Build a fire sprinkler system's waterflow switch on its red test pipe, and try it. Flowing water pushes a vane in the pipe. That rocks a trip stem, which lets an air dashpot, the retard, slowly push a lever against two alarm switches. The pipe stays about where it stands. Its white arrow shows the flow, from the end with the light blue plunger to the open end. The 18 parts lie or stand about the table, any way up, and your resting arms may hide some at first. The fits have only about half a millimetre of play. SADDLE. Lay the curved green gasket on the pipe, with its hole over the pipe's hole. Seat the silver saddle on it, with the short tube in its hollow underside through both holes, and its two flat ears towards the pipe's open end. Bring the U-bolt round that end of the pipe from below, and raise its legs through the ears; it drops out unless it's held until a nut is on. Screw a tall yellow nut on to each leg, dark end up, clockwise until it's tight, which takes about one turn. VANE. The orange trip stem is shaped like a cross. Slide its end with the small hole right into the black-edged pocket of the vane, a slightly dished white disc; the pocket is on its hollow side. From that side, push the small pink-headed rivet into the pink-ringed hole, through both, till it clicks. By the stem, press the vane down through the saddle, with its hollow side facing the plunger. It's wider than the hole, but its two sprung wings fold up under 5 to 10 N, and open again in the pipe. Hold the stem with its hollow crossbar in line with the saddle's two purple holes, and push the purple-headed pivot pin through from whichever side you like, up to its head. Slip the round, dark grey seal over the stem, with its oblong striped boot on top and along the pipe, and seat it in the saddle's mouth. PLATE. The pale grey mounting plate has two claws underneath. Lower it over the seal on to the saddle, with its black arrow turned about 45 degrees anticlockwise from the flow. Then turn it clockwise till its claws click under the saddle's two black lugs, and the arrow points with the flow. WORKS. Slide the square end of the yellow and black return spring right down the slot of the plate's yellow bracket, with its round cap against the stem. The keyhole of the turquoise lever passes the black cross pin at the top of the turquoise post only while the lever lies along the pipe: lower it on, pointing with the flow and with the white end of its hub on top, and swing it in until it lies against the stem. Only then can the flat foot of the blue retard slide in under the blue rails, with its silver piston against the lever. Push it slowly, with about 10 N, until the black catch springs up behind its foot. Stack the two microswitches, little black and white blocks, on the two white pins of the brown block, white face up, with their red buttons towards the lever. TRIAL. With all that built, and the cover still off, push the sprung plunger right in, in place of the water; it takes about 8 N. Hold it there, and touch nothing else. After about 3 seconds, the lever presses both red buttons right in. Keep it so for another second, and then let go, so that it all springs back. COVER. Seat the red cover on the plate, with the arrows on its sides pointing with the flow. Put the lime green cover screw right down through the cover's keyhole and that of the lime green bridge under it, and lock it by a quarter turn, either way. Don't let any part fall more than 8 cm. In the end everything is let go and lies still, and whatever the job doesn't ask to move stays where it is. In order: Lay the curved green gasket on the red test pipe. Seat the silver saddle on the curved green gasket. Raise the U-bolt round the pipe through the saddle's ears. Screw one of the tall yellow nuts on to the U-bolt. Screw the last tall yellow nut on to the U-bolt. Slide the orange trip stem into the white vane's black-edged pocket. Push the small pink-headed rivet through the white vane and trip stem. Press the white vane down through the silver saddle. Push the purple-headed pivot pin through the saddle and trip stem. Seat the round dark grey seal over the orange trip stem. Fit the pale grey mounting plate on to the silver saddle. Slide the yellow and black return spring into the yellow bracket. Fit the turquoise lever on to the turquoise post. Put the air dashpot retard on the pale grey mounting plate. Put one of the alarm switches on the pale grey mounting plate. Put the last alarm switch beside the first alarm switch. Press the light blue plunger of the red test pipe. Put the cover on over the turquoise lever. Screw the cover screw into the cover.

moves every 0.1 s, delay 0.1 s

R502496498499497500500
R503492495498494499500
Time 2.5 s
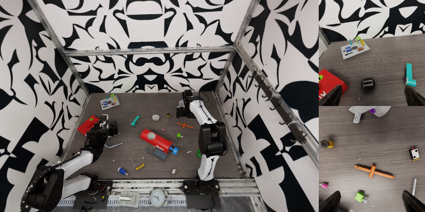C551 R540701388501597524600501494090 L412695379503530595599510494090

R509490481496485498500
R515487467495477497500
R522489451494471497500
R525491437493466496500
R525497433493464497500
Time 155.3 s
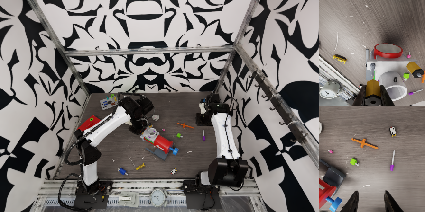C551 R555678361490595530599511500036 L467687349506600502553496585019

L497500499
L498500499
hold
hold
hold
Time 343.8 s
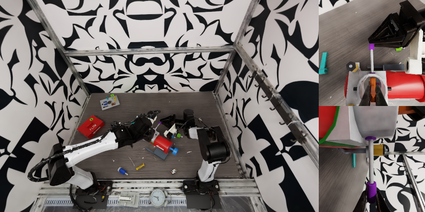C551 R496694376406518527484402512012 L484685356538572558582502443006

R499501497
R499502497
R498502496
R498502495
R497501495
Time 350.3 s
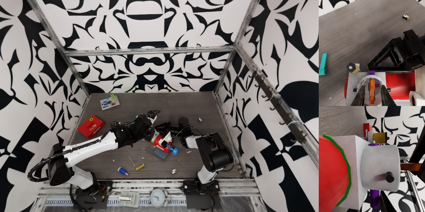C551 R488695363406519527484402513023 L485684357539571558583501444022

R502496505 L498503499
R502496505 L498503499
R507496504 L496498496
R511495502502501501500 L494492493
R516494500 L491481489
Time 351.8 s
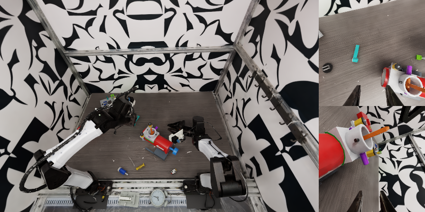C551 R509687361413529541495414550023 L454671369522578559595497469037

R540500503456533501500 L445547519487493504500
R541500502457534502500 L449548521488494503506
R541501500458535502500 L451548524489494502500
R541501499459536502500 L454555526489494502500
R541500498460537502500 L455560525488494502500
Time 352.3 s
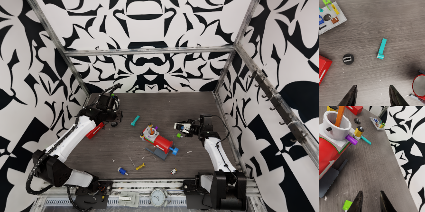C551 R523684363429549552524448582023 L428684379509585553599498487045

R542499498462538502500 L457563524489493502500
R542499497463539502500 L458564524490493501500
R542500496464540502500 L465565521490493501500
R541502496464541502500 L471565518491493500500
R541502495465543501500 L484555511492496500500
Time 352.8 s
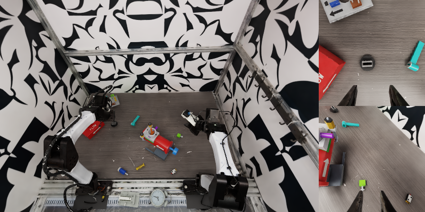C551 R538680364451570552566490575023 L408706389499590543600500503045

R541501495467543500500 L492545504494497499500
R540500494469544499500 L498530500495499499500
R539499494470545498500 L499522497496500499500
R535500493472544497500 L499520495495500499500
R531500492475542496500 L499520493495500499500
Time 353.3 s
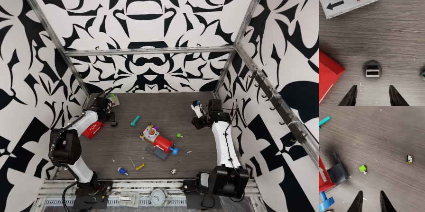C551 R548678364471585544592512538023 L406712392498591542600500505045

R525502491480534495500 L499521492494500499500
R518502491485526495500 L499521492494500499500
R513501492490516495500 L499519492494500499500
R511500495495510495500 L500512494496500500500
R509499497497505495500 L501505497
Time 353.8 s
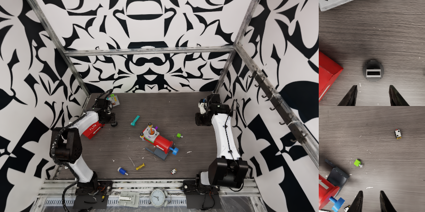C551 R553678362484593532599516502023 L405717391498592539600499505045

R508498499499502495500
R507498500500501495500
R507497501500501495500
R505498501500500496500
R504498501
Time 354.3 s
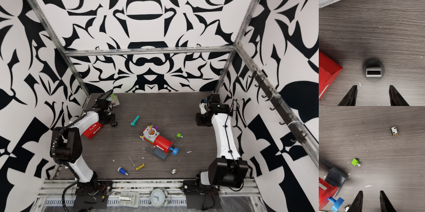C551 R554678361488594531599513498023 L405717390498592538600499505045

R502500500
hold
hold
hold
hold
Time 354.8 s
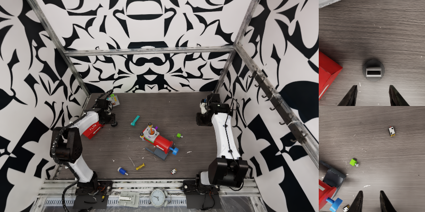C551 R555678361490595531599511498023 L405717390498592538600499505046

L501506501
L503513502
L502519504
L502521505501499500500
L502516507
L502512508503499500500
L501508510503499500500
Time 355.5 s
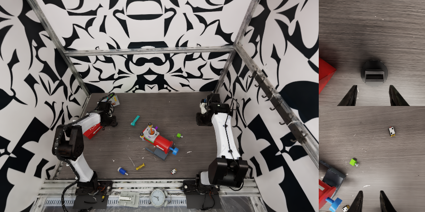C551 R555678361490595531599511499023 L405725390498593536600500506046

L501508508503499500500
L500507506
L500507506
L500507506
L500508506
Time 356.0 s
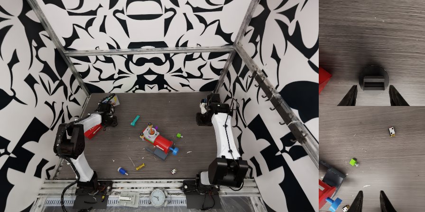C551 R555678361490595531599511499023 L405728391498593537600499506046

L500507505
L500504504
L500501504
L500500503
L500501502
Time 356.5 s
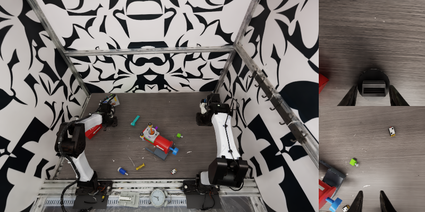C551 R555678361490595531599511499023 L405729392498593538600499506046

L500500502
L500501502501500500460
L500501501500500501460
L500501500500500501469
L499501500500500501469
L499501500500500500469
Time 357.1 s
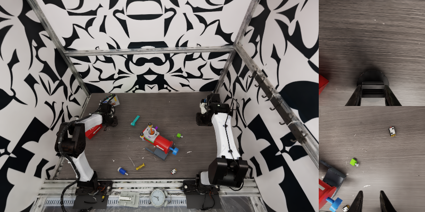C551 R555678361489595531599511499023 L405729393498592539600499506031

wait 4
L500495499
L500489499
L504473497499502500490
L508458495499504500490
L519440491500508500490
L529425488503510500490
L538421482503512500490
L542425476502512500490
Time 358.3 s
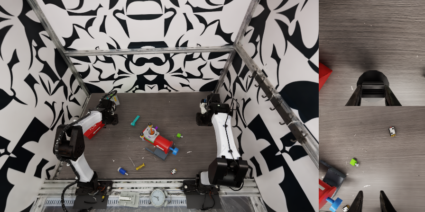C551 R555678361489595531599511499023 L412717391500593537600500500031

L543434470500512500490
L542441466498511500490
L543443465498510500490
L543443465499509500490
L544445463500509500490
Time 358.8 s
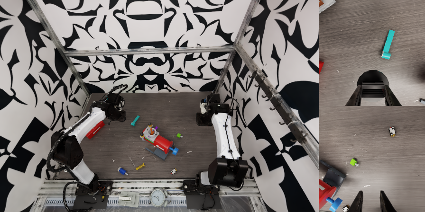C551 R555678361489595531599511499023 L432697383507593536598499482031

L544446462500509500490
L537452465500507500490
L531457469500506500490
L526467472499505500490
L514479480
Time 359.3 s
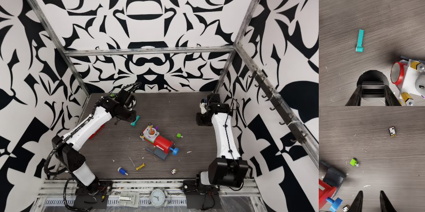C551 R555678361489595531599511499023 L453680372514592536595499467031

L517483481498503501490
L520483480498504502490
L528477479500505501490
L521480482500504500490
L519482481500504500490
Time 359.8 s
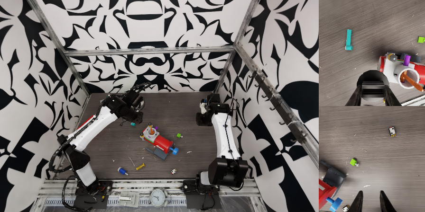C551 R555678361489595531599511499023 L465674365516593534591499460031

L521484480499505501490
L526484480500506501490
L522486482500505501490
L515493483499505501490
L510495487499504501490
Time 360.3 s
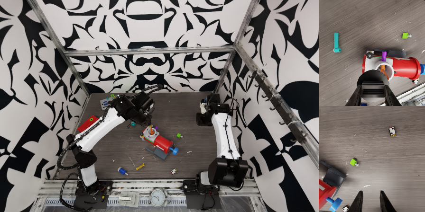C551 R555678361489595531599511499023 L477671359519593532587499451031

L510496489500504500490
L511496490500504500490
L510495490501504499490
L508493493501503499490
L505495495501503499490
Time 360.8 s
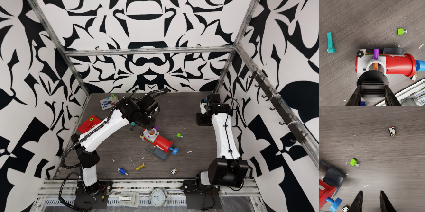C551 R555678361489595531599511499023 L481673355519594529585499447031

L503498497501502499490
L503500498501503498490
L503502497501503499490
L502497497502503498490
L502491497502503497490
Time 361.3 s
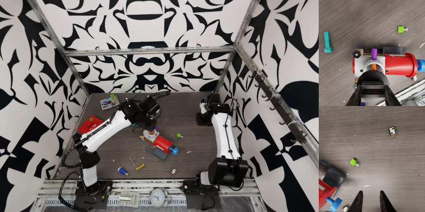C551 R555678361489595531599511499023 L482676355518594528584500446031

L501488497502502497490
L500487497502502497490
L499487497502502497490
L499487497502502497490
L499487497502502497490
L499488497502502497490
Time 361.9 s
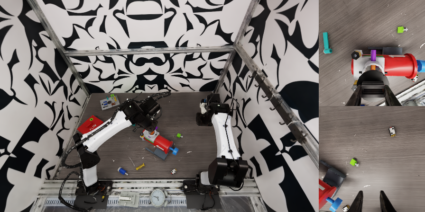C551 R555678361489595531599511499023 L483677355518594529584500446031

L499489497502501497490
L500492498
L500498499
L501503500
L501504500
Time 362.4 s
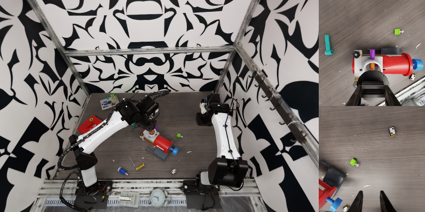C551 R555678361489595531599511499023 L482673354522593531583499444031

L500504500
L500504500
L500503500
L500502500
L500502500
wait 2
L500504500
L500506501
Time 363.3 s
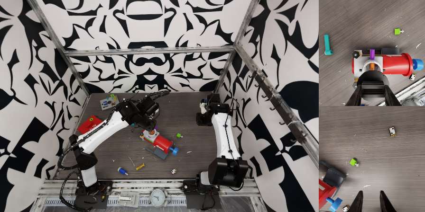C551 R555678361489595531599511499023 L482673354522593530583499444031

L500507501
L500505501
L500504501
L500501501
L500498501
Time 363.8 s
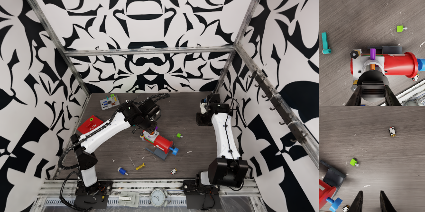C551 R555678361489595531599511499023 L482678354519594529583500444031

L500496500
L499497500
L499497500
L499497500
L499497500
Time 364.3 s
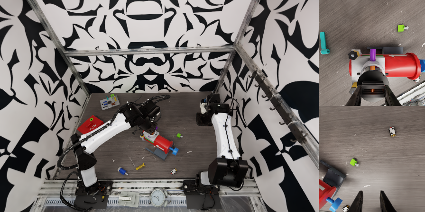C551 R555678361489595531599511499023 L483681354519594529583500444031

L499497500
L499497500
L500499500
L500500500
L500501500
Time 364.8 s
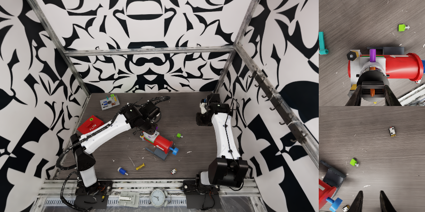C551 R555678361489595531599511499023 L483683354520594529583500444031

L500502500
L500502500
L500502500
L500501500
L500500500
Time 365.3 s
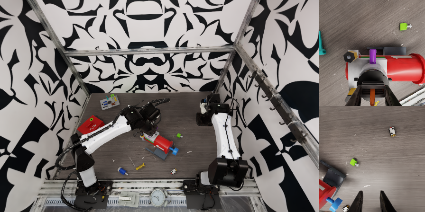C551 R555678361489595531599511499023 L483687354520594529583500444031

L500497500
L500495500
L499493500
L499493500
L499493500
L499493500
L499494500
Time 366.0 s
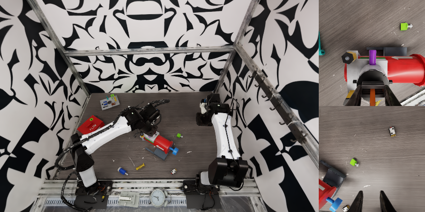C551 R555678361489595531599511499023 L483688354520593529583500444031

L499496500
hold
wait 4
L500502500
L500503500
L500504500
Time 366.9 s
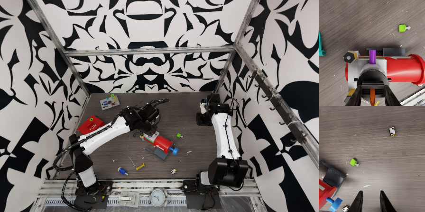C551 R555678361489595531599511499023 L483686354522593530583499444031

L500504500
L500503500
L501502501
hold
L500502500
